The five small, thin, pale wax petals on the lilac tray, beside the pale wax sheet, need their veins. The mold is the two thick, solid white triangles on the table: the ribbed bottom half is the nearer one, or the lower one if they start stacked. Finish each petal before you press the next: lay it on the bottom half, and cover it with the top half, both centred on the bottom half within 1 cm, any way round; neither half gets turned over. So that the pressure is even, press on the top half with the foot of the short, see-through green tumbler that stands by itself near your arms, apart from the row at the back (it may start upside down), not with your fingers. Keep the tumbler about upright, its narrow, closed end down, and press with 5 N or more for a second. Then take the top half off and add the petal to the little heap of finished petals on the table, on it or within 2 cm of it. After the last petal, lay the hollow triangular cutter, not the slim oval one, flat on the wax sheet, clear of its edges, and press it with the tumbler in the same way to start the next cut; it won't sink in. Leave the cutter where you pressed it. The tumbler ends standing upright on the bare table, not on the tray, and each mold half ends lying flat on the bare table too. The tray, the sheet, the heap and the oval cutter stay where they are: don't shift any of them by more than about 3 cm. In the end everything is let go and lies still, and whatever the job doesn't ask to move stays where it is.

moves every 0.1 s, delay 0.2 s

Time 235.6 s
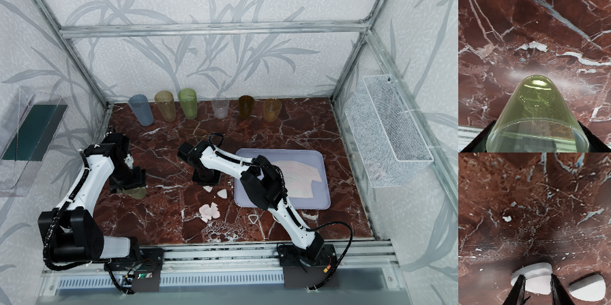C560 R485740351503600497599497485026 L419716337501600498597500523072

R493494500501502503490
R494494500501502503490
R494494501
R495495502
R496495502
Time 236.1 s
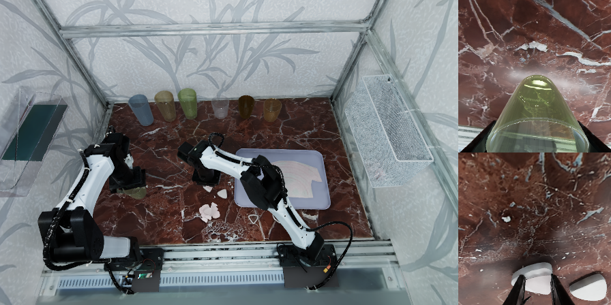C560 R485740351502600497598497483026 L419716337501600498597500523072

R496495502
R498495501
R501495500
R501495500
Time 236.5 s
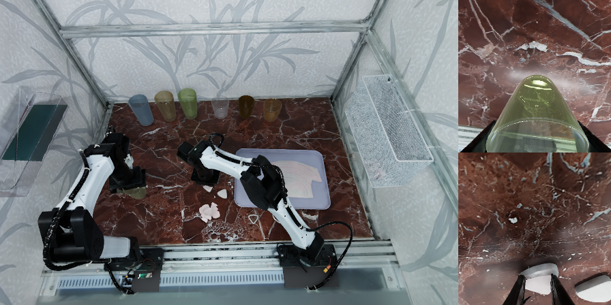C560 R483740351500600498598500482026 L419716337501600498597500523072

R501495500
R501495500
R501495500
R501496500
R501496500
R501497500
R500497500
R500498500
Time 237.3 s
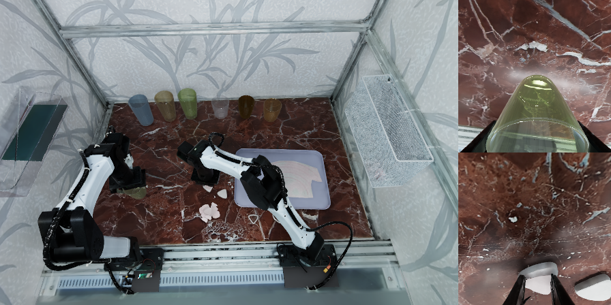C560 R484739351500600498598499482026 L419716337501600498597500523072

hold
hold
hold
hold
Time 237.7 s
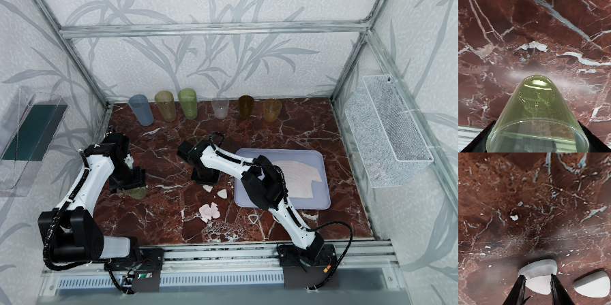C560 R483739351500600498598500482026 L419716337501600498597500523072

R500501500500500499514
R500501500500500499513
R500501500500500499509
R501502500
R501503500
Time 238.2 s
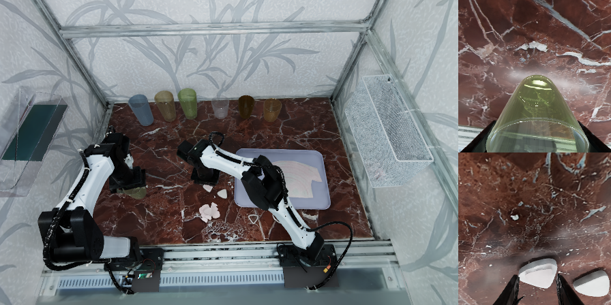C560 R483738351500600498598500482038 L419716337501600498597500523072

R501503500
R501495500
R501488500
R504485498500497500521
R509485495500494500521
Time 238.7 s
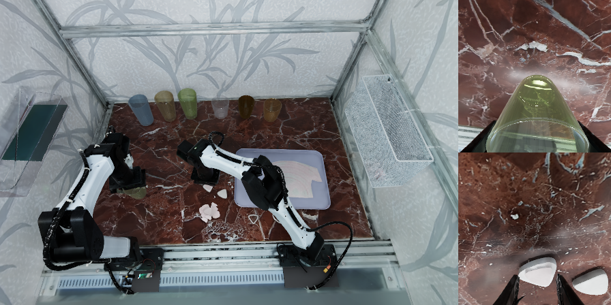C560 R483737352500600498598500482042 L419716337501600498597500523072

R521484488500488499512
R530483482499481499500
R535489480500477499500
R533495482500475501500
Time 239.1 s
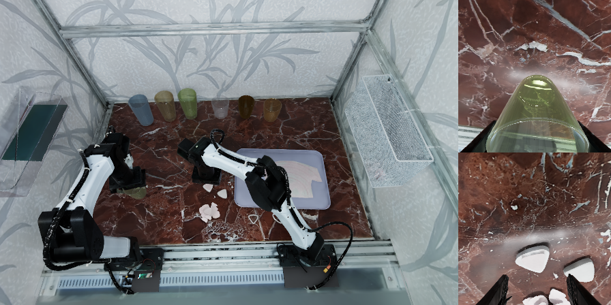C560 R488732348501600497600499491058 L419716337501600498597500523072

R522502490501481501500
R514512496501485501500
R509520499501488502500
R508519499501491501500
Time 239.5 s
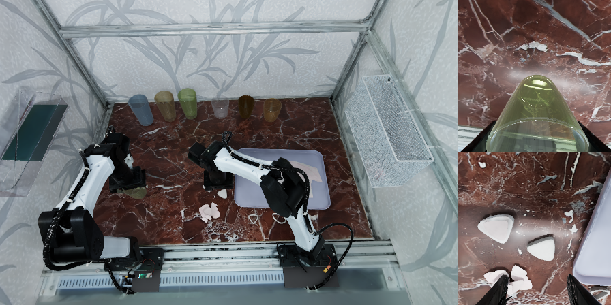C560 R497731343502600497599499511058 L419716337501600498597500523072

R505518501501494502500
R499515505502497503500
R499516504502498503500
R500516503
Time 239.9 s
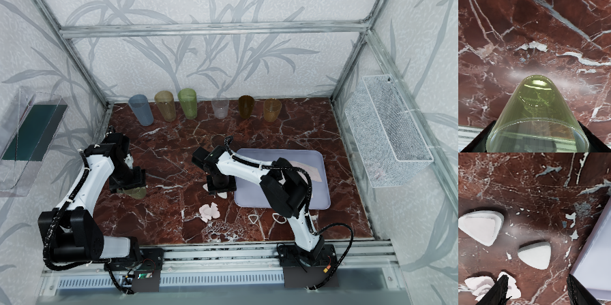C560 R498736342502600497599499517058 L419716337501600498597500523072

R500516503
R500515503
R501515502
R503517501
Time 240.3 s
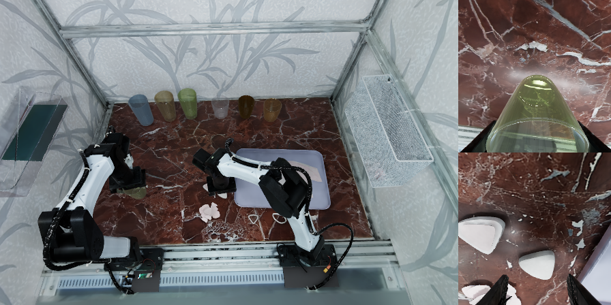C560 R498738343500600498598501517058 L419716337501600498597500523072

R504519500
R504517500
R504516500
R504515500
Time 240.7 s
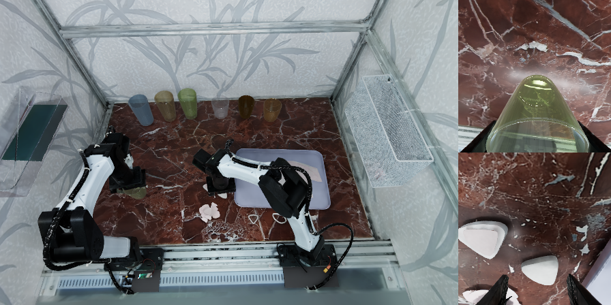C560 R497739343499600499598502517058 L419716337501600498597500523072

R505514499
R505514499
R505514499498500498500
R505513499
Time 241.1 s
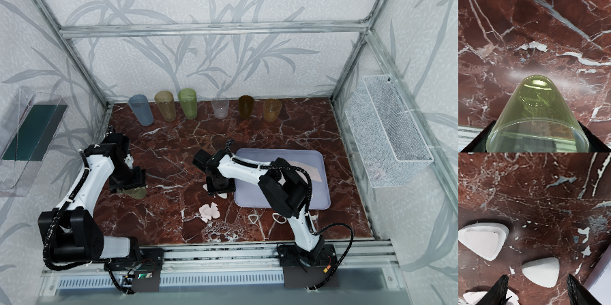C560 R497739343498600499598502518058 L419716337501600498597500523072

R503510499
R501506499
hold
hold
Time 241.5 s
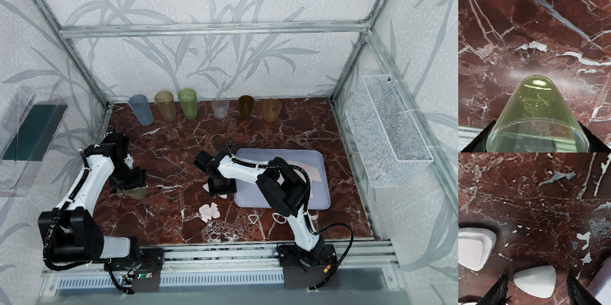C560 R498742343500600498598500517058 L419716337501600498597500523072

hold
hold
R500500499500500500465
R500500499500500500465
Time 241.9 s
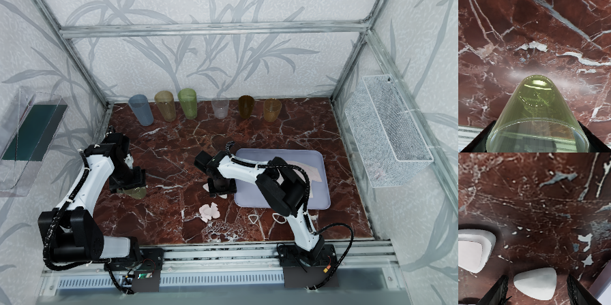C560 R498743343500600498598500517051 L419716337501600498597500523072

R500500499500500500481
R500500499500500500488
R500500499500500499488
R500500499500500500488
